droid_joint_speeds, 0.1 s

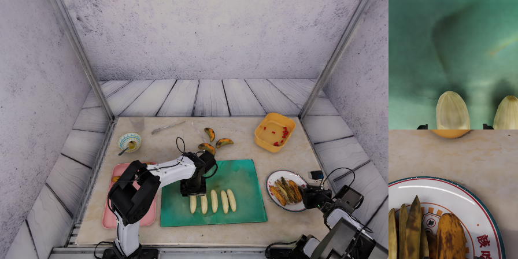R joints -44 64 17 -3 -40 -39, 251 -396 77, 81 12 -58, 16 -99 2, 30. L joints -44 108 72 -54 0 -46, 239 74 46, -1 1 -100, 5 -100 -1, 38. Camera -133 63 888, 66 1 -75, 0 -100 -1

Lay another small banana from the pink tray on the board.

[1.52, -0.73, -0.25, 0.26, 0.96, 1.21, 0.65, 0.73, -0.39, -0.20, -0.17, -0.02, 2.01, 0.55]
